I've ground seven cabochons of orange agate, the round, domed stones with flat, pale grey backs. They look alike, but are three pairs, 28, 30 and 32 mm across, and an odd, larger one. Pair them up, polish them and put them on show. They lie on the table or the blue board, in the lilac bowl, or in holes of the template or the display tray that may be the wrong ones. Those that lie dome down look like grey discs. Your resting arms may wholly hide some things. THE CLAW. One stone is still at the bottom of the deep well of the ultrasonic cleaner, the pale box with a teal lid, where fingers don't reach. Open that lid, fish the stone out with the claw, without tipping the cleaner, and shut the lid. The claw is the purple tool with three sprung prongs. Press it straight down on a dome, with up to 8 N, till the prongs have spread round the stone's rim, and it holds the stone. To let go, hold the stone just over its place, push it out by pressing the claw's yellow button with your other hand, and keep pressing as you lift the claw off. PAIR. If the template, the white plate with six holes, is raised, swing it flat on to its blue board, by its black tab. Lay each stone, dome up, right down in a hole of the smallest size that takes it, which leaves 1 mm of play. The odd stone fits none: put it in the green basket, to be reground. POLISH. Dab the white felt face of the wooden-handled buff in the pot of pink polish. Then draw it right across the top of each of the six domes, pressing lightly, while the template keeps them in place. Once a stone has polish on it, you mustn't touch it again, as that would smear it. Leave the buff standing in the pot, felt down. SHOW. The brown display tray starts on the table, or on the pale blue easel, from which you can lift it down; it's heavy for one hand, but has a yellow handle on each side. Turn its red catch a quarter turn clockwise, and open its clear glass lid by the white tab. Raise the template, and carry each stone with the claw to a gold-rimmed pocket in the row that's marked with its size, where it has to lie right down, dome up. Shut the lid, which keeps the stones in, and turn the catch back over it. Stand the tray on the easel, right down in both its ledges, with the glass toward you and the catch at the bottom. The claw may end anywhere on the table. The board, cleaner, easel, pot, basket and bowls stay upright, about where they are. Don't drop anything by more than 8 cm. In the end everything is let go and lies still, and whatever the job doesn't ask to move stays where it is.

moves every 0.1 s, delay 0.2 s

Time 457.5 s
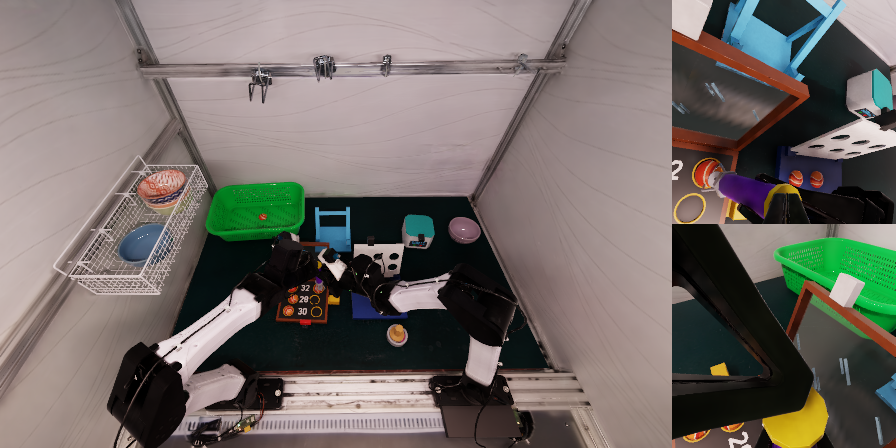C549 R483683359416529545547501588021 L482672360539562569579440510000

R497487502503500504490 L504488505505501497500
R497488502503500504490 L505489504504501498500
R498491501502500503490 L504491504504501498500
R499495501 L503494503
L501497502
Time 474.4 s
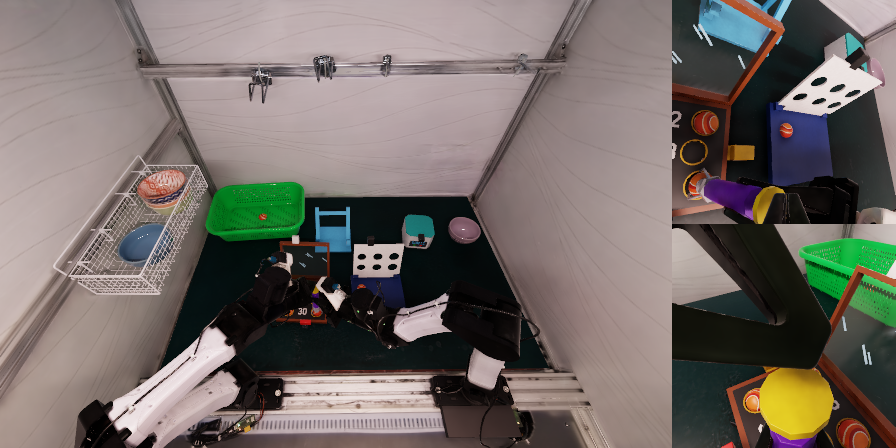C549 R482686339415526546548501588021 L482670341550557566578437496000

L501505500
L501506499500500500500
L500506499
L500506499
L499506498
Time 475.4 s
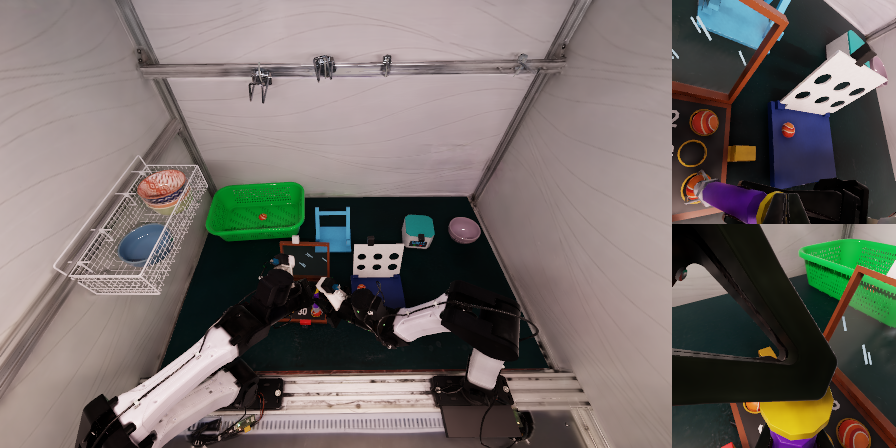C549 R482686339415526546548501588021 L483672341550556566577437495000

L499505497
L499505497
L499505498
L499505498
L499505498
L499505498
L499505498
L499504498
L499504498
R498497501 L497498499
R495493501501500501490 L495492500500500500500
R495494501 L495493500
R495494501 L496494500500500500500
R495495501 L497499501
R495496500500500501490 L498500502500500501500
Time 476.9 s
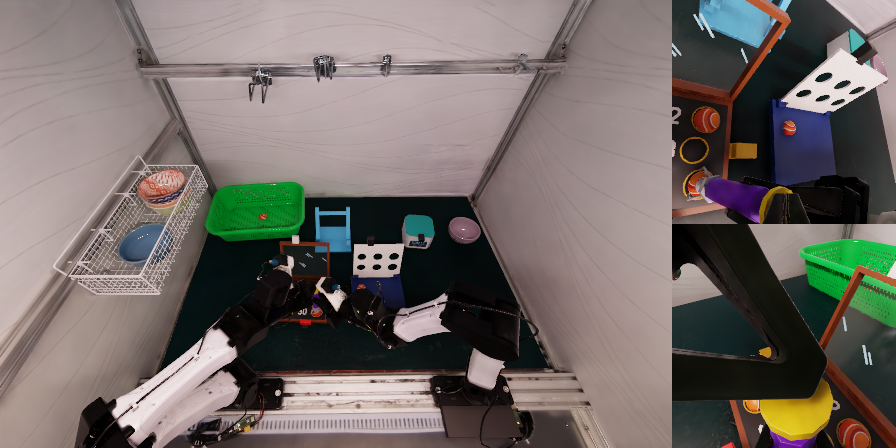C549 R482686339415526546548500588021 L482672340550557565577436496000

R495496500 L498500502
R496497501 L498500502
R498498502500501500490 L498499502
R498498502 L498499502
R498498502 L498499502
R497498502 L498499502
R497498502 L498499502
R497498502 L498499501
R498498502 L499499501
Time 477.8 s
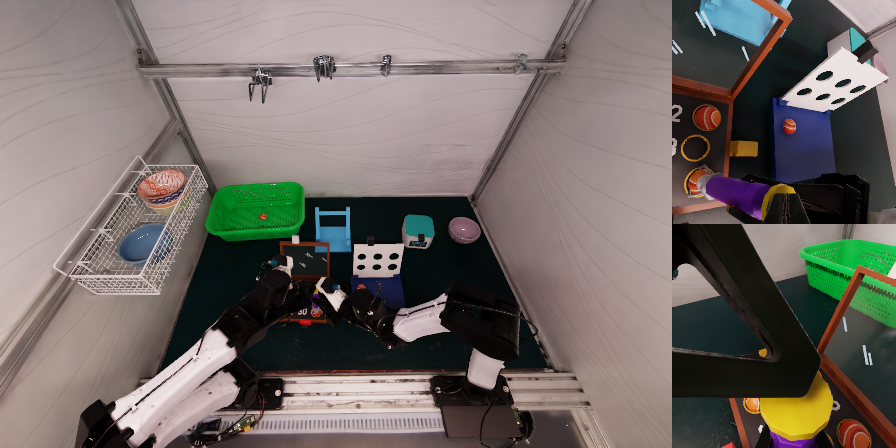C549 R481686339415525546548500588021 L482673340550557565577436496000

R499498501 L500497501
R499498501 L501498501
R499498501 L501498501
R499498501 L501497501
R500498501 L501497501
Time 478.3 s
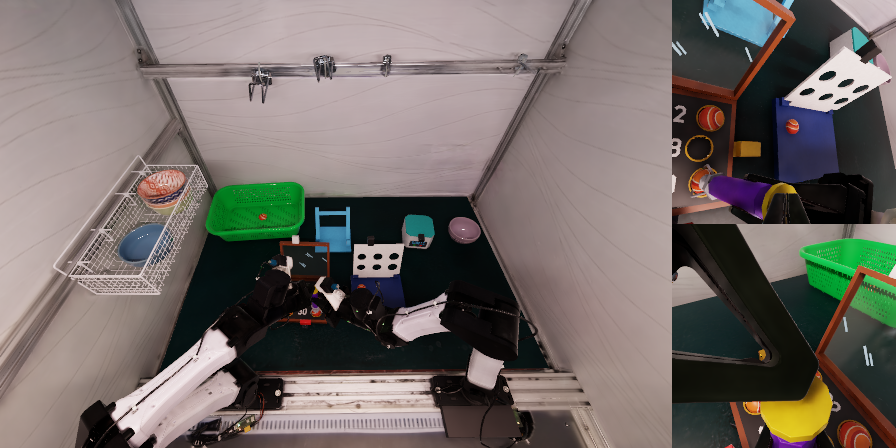C549 R481686339415526546548500588021 L481673340550557565578437496000

R500498501 L501497501
R500498501 L501497501
R500498500 L501498501
R500498501 L501497501
R500498501 L501497501
R500497500 L501498501
R501495501 L502499500
R501492501 L503499500
R501488501501500502490 L503500500
R501485501 L502495500
R501481500 L503491500
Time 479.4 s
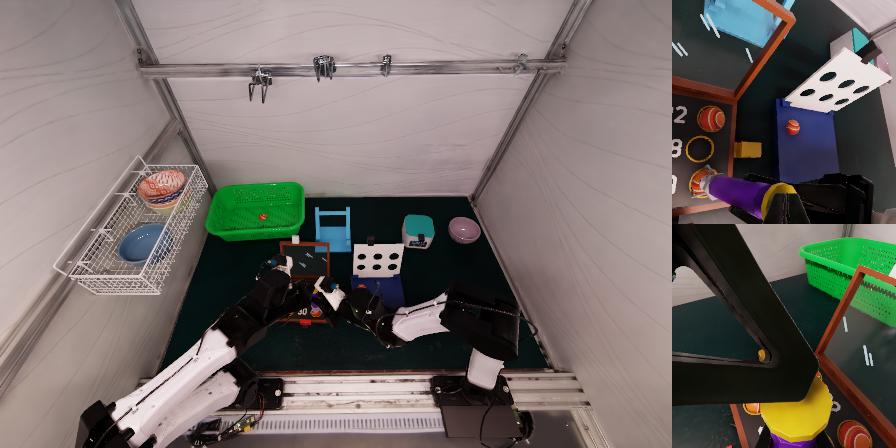C549 R481686339415526546548501588021 L481673340549557565578437496000

R501477500 L503486500
R501473500 L503481500
R501475501501500503490 L503483501
R501479500501500503490 L502487501
R501484500501499503490 L502492500
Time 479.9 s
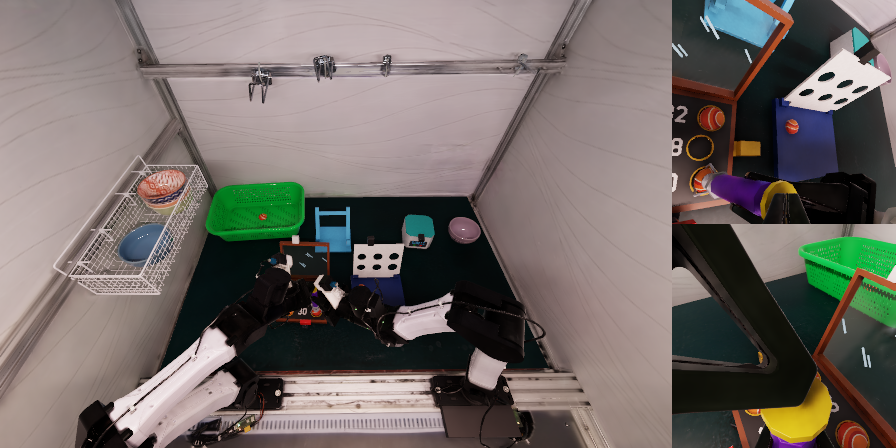C549 R481684339416528547549500587021 L481671340549558565578438497000

R501485500501499503490 L502493500
R501484500502499504490 L503492501
R500484499502499504490 L503491501
R500484499502499504490 L503492501
R500488499501499503490 L501494501
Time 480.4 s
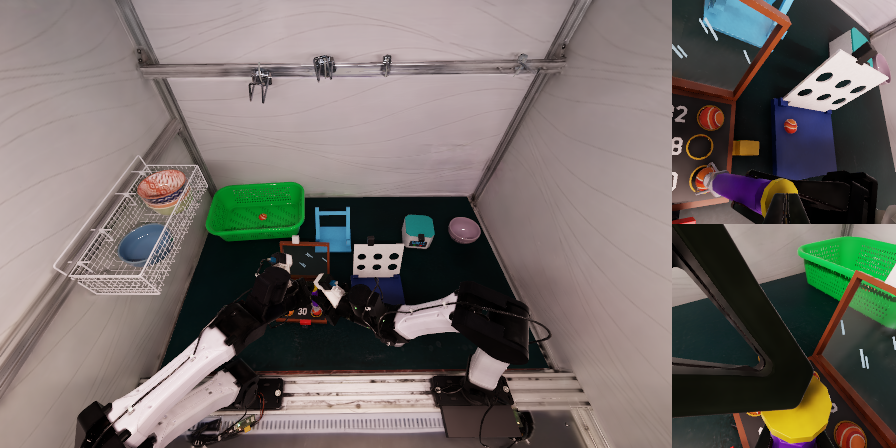C549 R481683340416528547549500587021 L481670340549558565578438496000

R500495500 L501495502
L500497502
L500498501
R499501498 L500498501
L500498501
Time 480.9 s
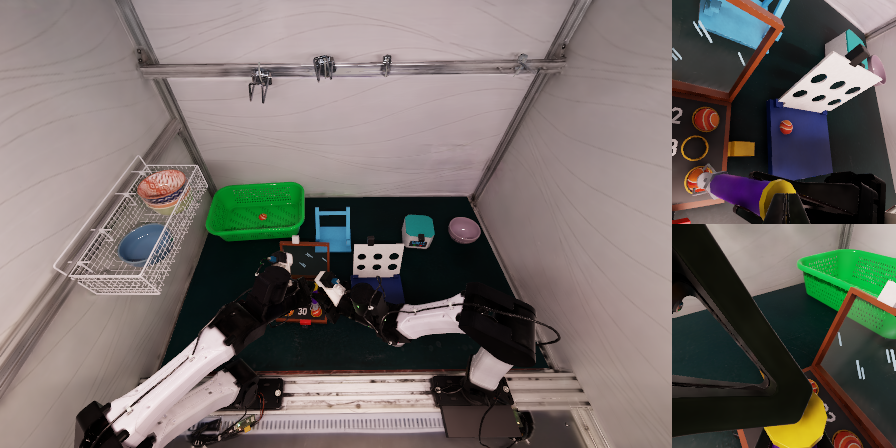C549 R481679339415525547549501587021 L482669340550557565578437496000

hold
hold
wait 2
R500503500 L498485501
R501505500 L495470502502500499500
R511499500498497496490 L482466499
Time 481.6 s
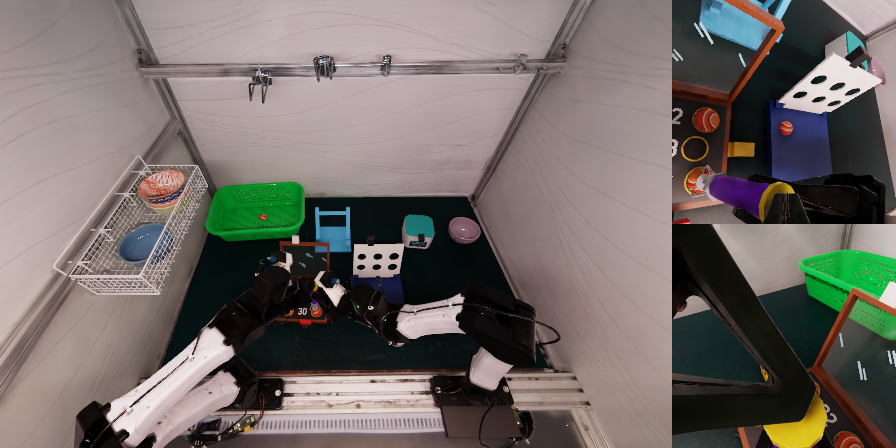C549 R481678339415524546548501588021 L482668340550557565578437496000

R522495500495494491490 L470475494499501501500
R527494500494493489490 L467488488497502503500
R532494503496494491490 L481497486496505503500
R532501504497493492490 L496503487496508503500
R534506507497494492490 L503505490497507502500
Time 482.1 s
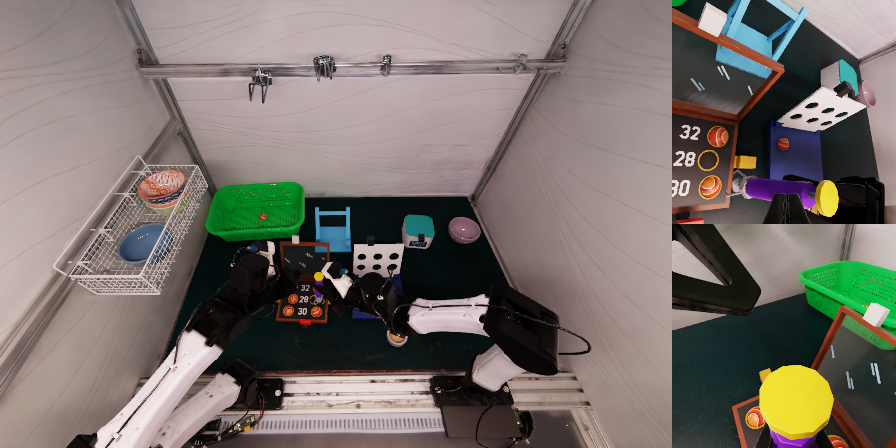C549 R486669341413523544545502589021 L472656342546555570577436500000

R528512503497495492490 L503504493498506501500
R529514503498495493490 L502502496499504501500
R531516506498496494490 L502500497500504500500
R536516510498497494490 L501500498
R539516516500499496490
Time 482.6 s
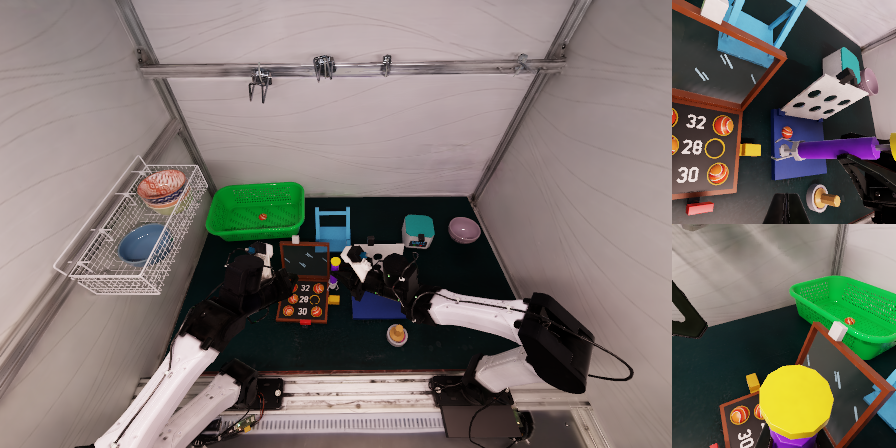C549 R497661347411520541542501591021 L472657339548557566578437498000

R537519516501500497490
R528522510500499497490
R521528507500499496490
R516529506500499497490
R513532504499500497490
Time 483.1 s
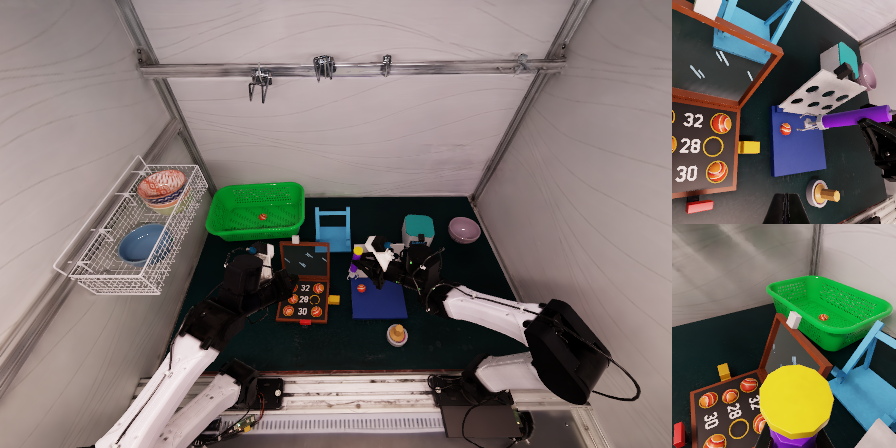C549 R513662357413518546546499589021 L472657338550557565578437496000

R510536503496500495490
R508535502495501495490
R506533501495500495490
R506533500495500495490
R506531499495500495490
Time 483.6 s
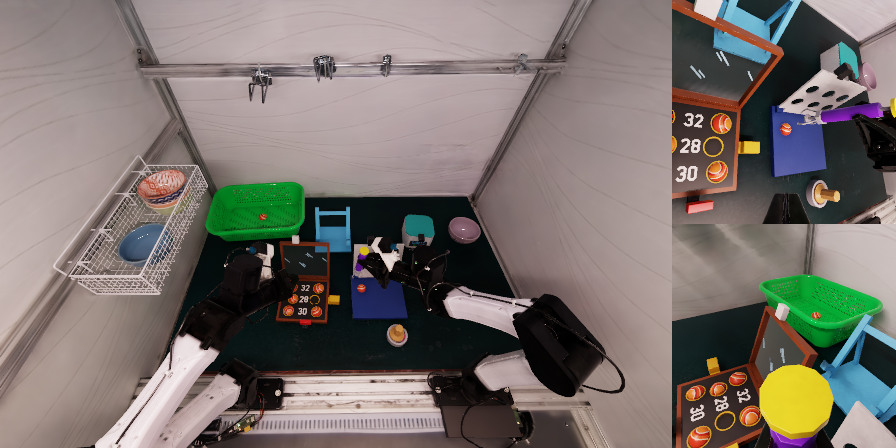C549 R516667359413517547547497588021 L472657338550557565578437496000

R505530498495501494490
R505530497494501494490
R505532498493501494490
R506535498492501493490
R506533498492501493490
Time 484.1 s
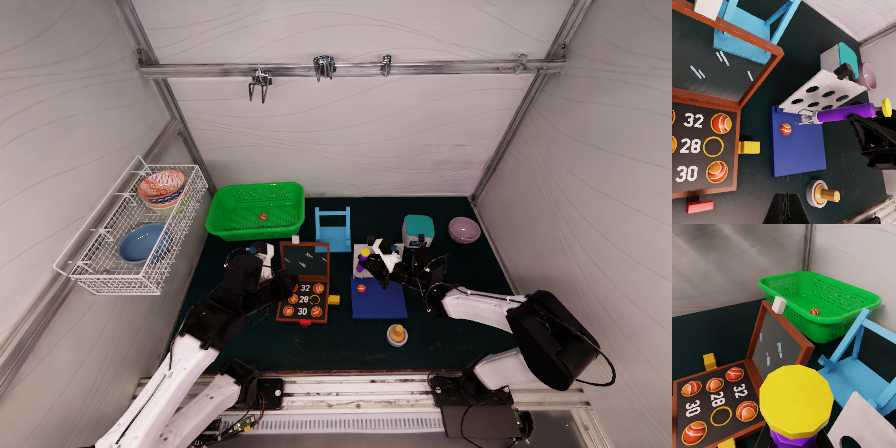C549 R516669360413517547547498588021 L472657338550557565578437496000

R505530497493501494490
R505528496493501494490
R504528496493501494490
R504527496494501494490
R504527497494501494490
R504524498494501495490
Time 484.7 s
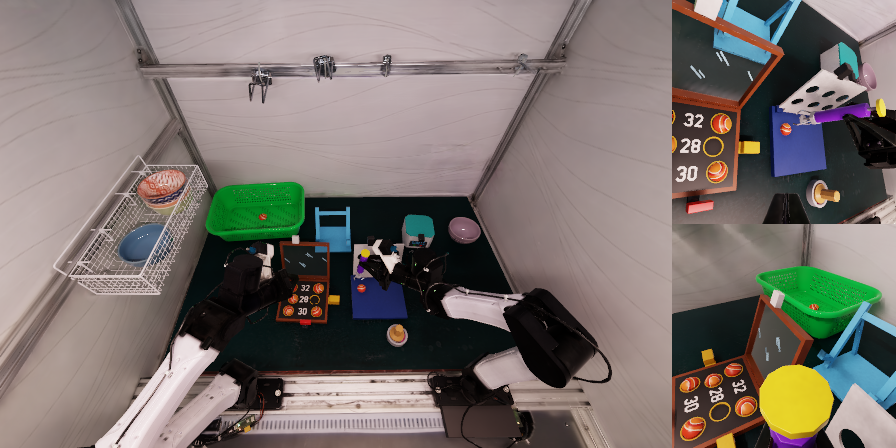C549 R517671360414519547547498588021 L472657338550557565578437496000

R503517499496501496490
R502509500498501498490
R502503500
hold
hold
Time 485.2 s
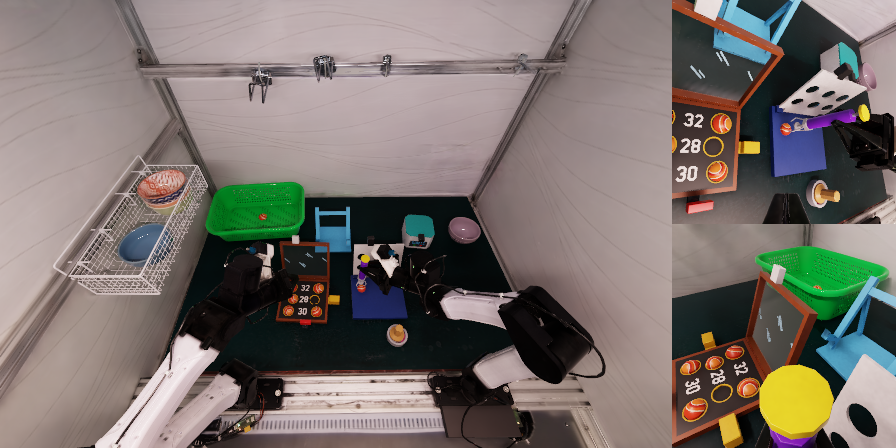C549 R518677359415525546548501588021 L472657338550557565578437496000

hold
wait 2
R501505501
R502510502
R502509502
R500506502
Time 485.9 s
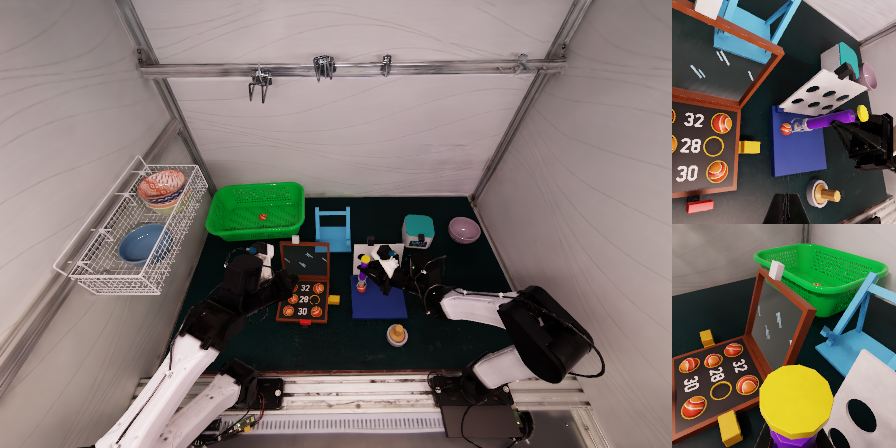C549 R518679359415526546548501588021 L472657338550557565578437496000

R498501501503498502490
R498500500503498502490
R498502499
R498503499501498501490
R498503499
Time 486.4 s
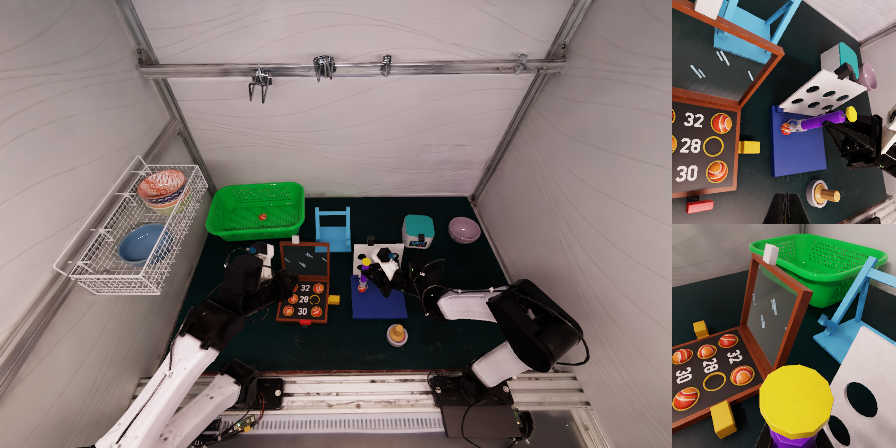C549 R519683360416527547549501587021 L472657338550557565578437496000

R499505498
R499508498
R499508498
R499508498
R500507497
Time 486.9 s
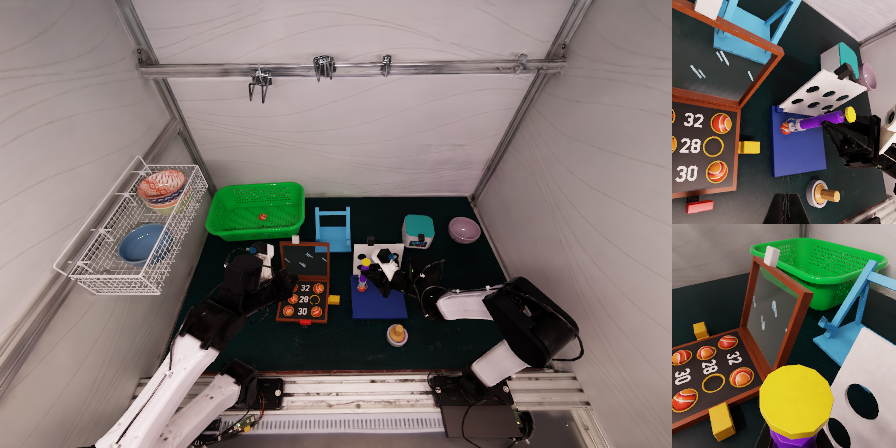C549 R519683360415525547549501587021 L472657338550557565578437496000

R500507497
R500507497
R500507497498499499490
R500507497497499498490
R500506497497499498490
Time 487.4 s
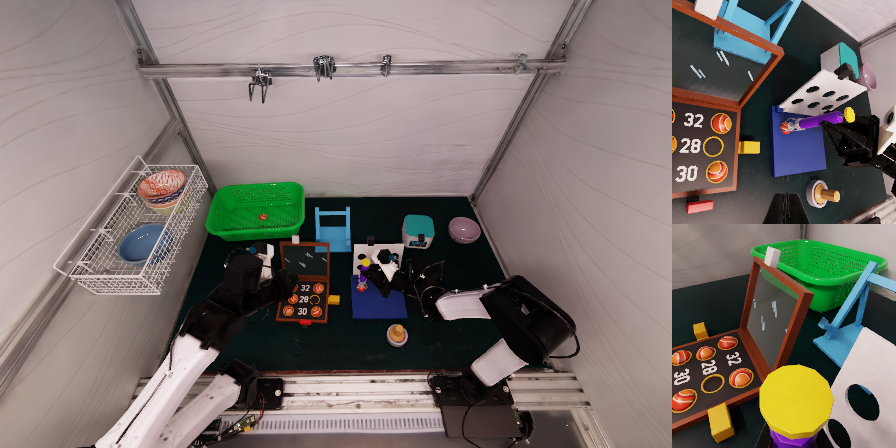C549 R519684360415524547548500587021 L472657338550557565578437496000

R500506498497499498490
R500506498497500498490
R500506498497500499490
R500504499
hold
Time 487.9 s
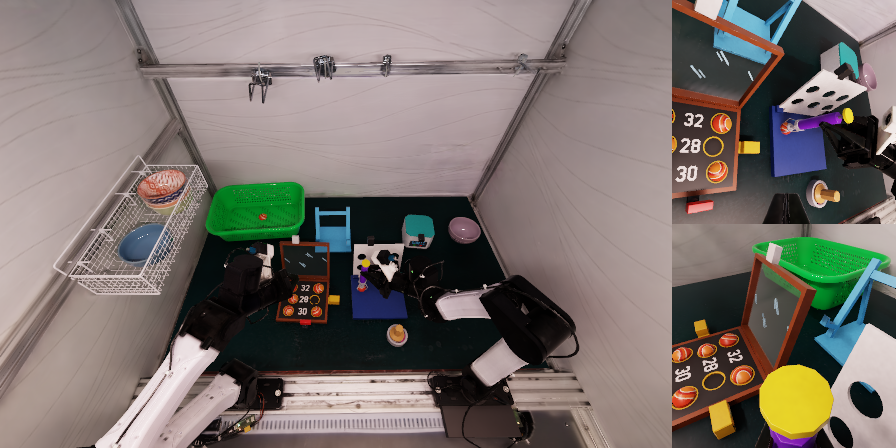C549 R519685360415527546548501588021 L472657338550557565578437496000

hold
R497490501503499502490
R494479502506499504490
R494477503505499504490
R495475504505500503490
R497470504504500503490
R499464504504501503490
R500458504504501503490
R500453504504501503490
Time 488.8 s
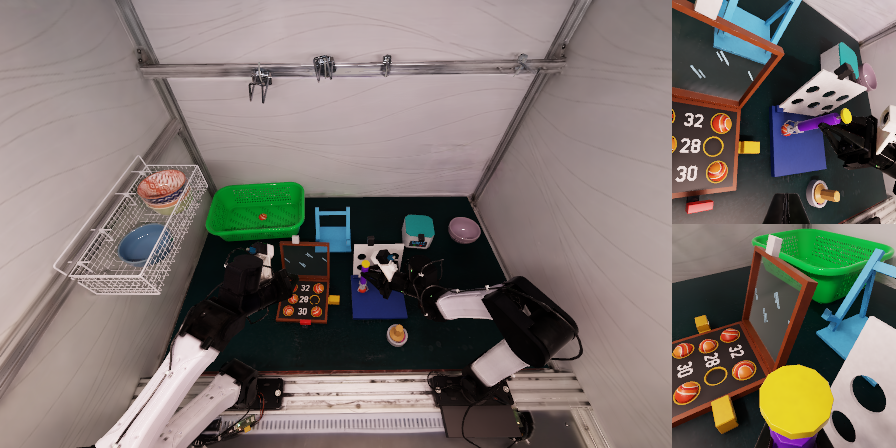C549 R519685359416530545548503588021 L472657338550557565578437496000

R499458505505501504490
R498466505506500504490
R497474505506500504490
R497475506507500504490
R496471507508500505490
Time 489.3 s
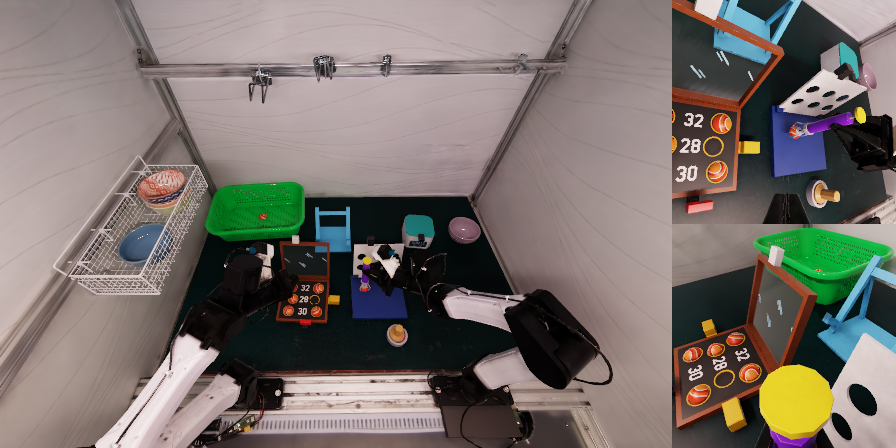C549 R520680358416532544548504588021 L472657338550557565578437496000

R496469507509500506490
R496471506509500506490
R497476504507500505490
R498484503505500503490
R498491502503500502490
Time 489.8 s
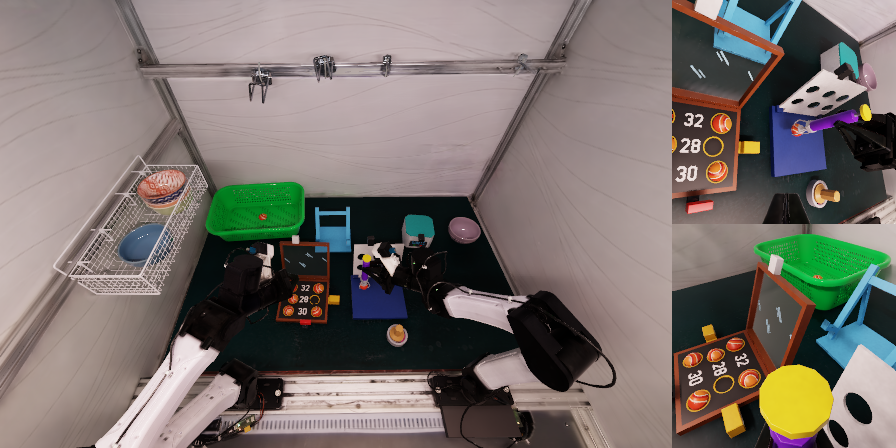C549 R519676359416529545548502588021 L472657338550557565578437496000

R499497501
hold
R501502500
R500503499
R500503499
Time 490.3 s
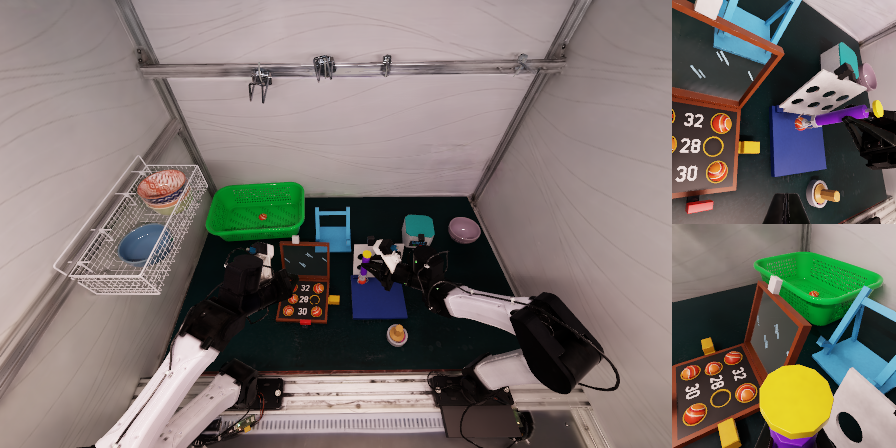C549 R519672360415525546548500588021 L472657338550557565578437496000

R500503499
R501503500
R501503500
R501503499
R500503499
R486498500498504499490
R473492502498508499490
R471490503498509499490
R469493504499508500490
R470501504499508500490
R464505501499506500490
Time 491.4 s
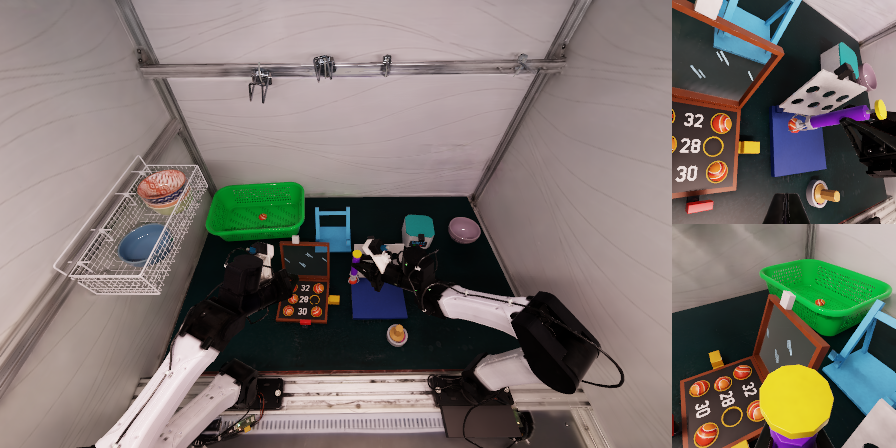C549 R509667358415523548550500587021 L472657338550557565578437496000

R472501501500505500490
R471497502502504502490
R468496501503504502490
R464500498502502502490
R461504495502501502490
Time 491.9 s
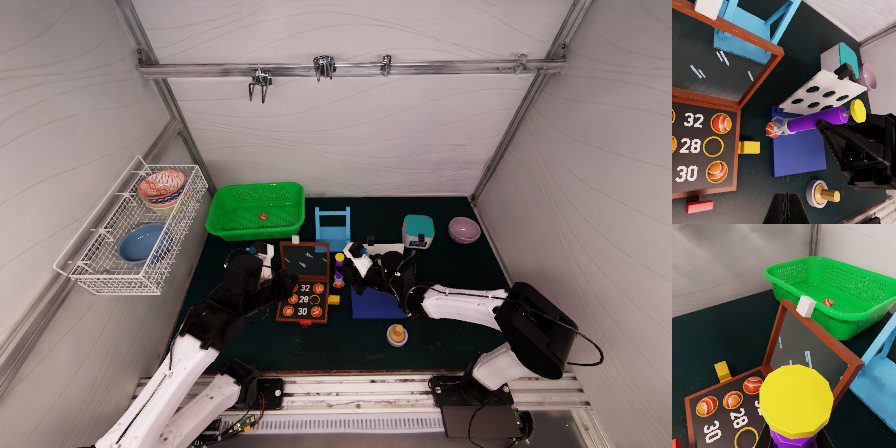C549 R498670356417525549551501586021 L472657338550557565578437496000

R462506496502501503490
R472503500502502503490
R479508499502501503490
R484511498502501503490
R486516498502501502490 L501506513500496500500
